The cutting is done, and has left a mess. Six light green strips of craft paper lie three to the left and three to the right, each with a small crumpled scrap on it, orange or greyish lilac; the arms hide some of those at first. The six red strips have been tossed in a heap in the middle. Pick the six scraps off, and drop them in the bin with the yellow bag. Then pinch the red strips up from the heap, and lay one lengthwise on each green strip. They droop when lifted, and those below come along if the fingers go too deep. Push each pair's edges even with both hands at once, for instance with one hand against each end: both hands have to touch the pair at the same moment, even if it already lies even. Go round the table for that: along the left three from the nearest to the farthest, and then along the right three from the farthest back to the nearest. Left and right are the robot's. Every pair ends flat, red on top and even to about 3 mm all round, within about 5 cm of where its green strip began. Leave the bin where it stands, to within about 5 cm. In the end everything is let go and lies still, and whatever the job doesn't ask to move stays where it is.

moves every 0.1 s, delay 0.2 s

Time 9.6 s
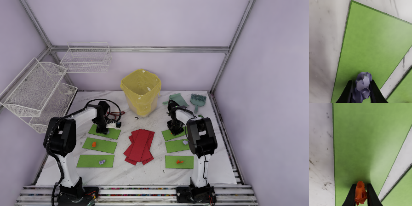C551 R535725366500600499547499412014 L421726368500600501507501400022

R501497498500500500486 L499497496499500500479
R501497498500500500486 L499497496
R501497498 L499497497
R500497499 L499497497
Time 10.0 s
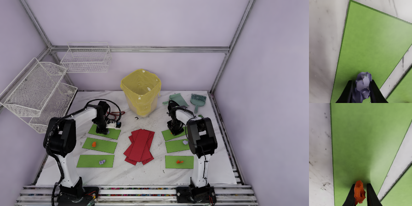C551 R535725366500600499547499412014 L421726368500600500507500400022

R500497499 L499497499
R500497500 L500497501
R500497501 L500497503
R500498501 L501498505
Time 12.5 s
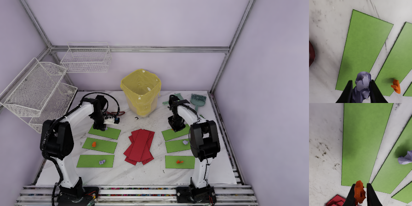C551 R535712366500600500547500412014 L421711369500600500508500400021

R488431511519479494490 L520418509511482480490
R490432511519479493490 L520418507510481479490
R491435511518478492490 L521422508510481478490
R491436511518478492490 L521426508509481478490
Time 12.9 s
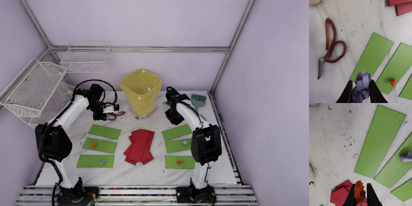C551 R531693372503598518564512424014 L428687377516597517524513404021

R490438512519478492490 L524432511509481477490
R489438512519478493490 L528435516510481477490
R486441514520479493490 L525453515507484480490
R485443516520479493490 L524469513505487484490
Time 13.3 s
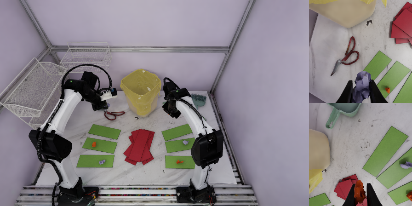C551 R527677376503594533579518441014 L434665383529590533544518412021

R488457512516484495490 L517487509501491488490
R486460515516484495490 L515489513502492490490
R483460519517483495490 L515483517505493489490
R476457526520480494490 L517479519507493489490
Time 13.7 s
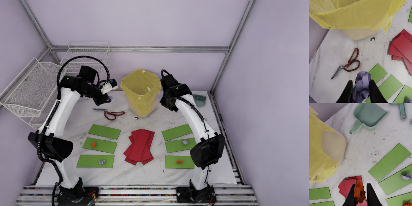C551 R523666380501589545588521457014 L439659385534586538554516417021

R471459531522479494490 L518478519508494489490
R469468535521479494490 L516480518508494490490
R468472537521479494490 L515483517507495491490
R466473540522480495490 L513484516507496492490
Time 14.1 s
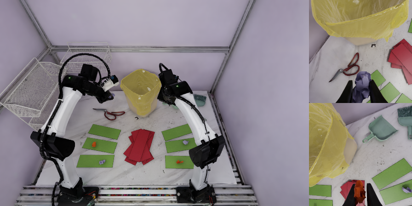C551 R517655386495581558596521479014 L443656389536582543561514422021

R463472540523479496490 L512484516507496492490
R460472540523479498490 L510485515507497493490
R457473541523479498490 L509485514507497494490
R456474541523480499490 L508485513507497494490
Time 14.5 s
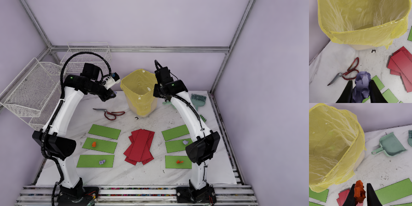C551 R510653395490575566599516497014 L445655390538580546564513424021

R455476540523480499490 L508486512507498494490
R455478539523480500490 L507487512506498495490
R455478539523480501490 L506487511506498495490
R455477538523481501490 L507488511506498496490
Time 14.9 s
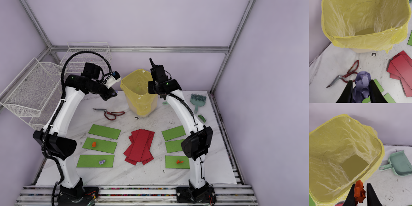C551 R500653406480566573598510519014 L447653392539579548566512426021

R455476538523481501490 L507488511506498496490
R458476533522483501490 L508487513507498495490
R461475528520484502490 L509486515507497495490
R471474518516488503520 L509485517508496494490
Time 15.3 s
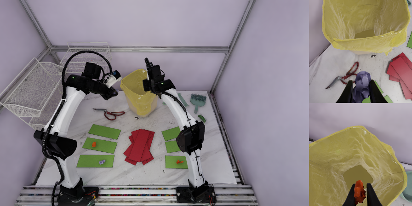C551 R492655416472559576595504532014 L448653393540578548567511427021

R478472510514491504520 L510485518508496494490
R484473504512494504540 L511484519509495494490
R487473503511496504529 L511484520509495493490
R496473494507496503518 L514484522510494492490
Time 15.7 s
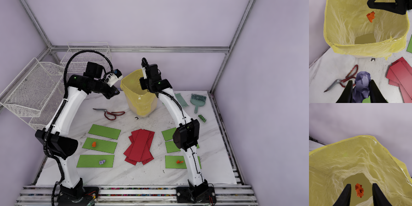C551 R486656421465554577591500541038 L450652395541576551569511428021

R505473485504495501500 L516483525510493492490
R516472475501495499500 L519484528510492491490
R526467466499495498500 L521487530510491490490
R532460462499495498500 L521485531511491490490
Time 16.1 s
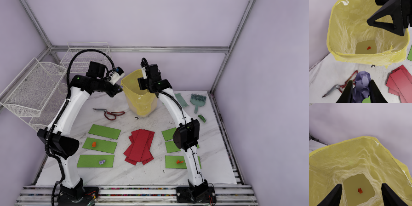C551 R486657419464556575589499545061 L455651399542572556573510432021

R536461462498496497500 L524482535513489488490
R535470462496496496500 L528483540514488487490
R532482461494495495500 L532484544515487485490
R531491460492495494500 L532483545515487485490
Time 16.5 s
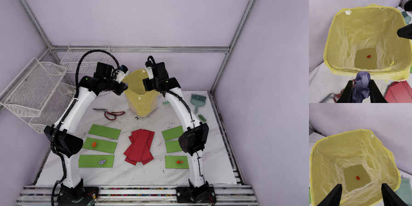C551 R497648410464560571588497547061 L463652406542566562579508439021

R532494459491494494500 L531480545516486484490
R532494459492494494500 L528475543517486484490
R532496459492494494500 L521473535515489486490
R532499458492494494500 L514472527514491489490
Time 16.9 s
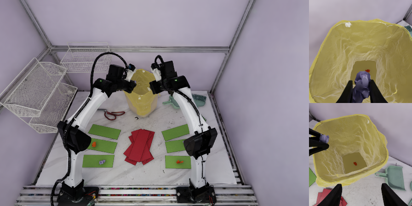C551 R505648401466569564587496550061 L473656415541560569584504447021

R529502461492494494500 L505472519512493491525
R526505463492494494500 L501473513510495493525
R523507466493495495500 L500474510509497494538
R521509468493495495500 L500476509509498495518
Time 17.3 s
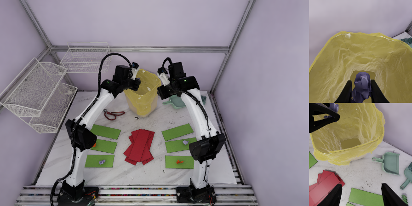C551 R516650389470578554584495554061 L478655421539553575588501453044

R523512467493495495500 L491476497505497496509
R524513467493494495500 L481475486501496497500
R518509474495495496500 L480476484500496498500
R515508477496495497500 L474466474499496498500
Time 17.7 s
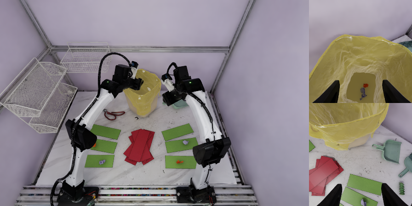C551 R523655382473585546583495556061 L477655421539553575589501454062

R513510479497495497500 L468460468499495498500
R515515476495496497500 L462463463496495499500
R516516477495496497500 L459469461494494500500
R515515478496496497500 L459476461492494501500
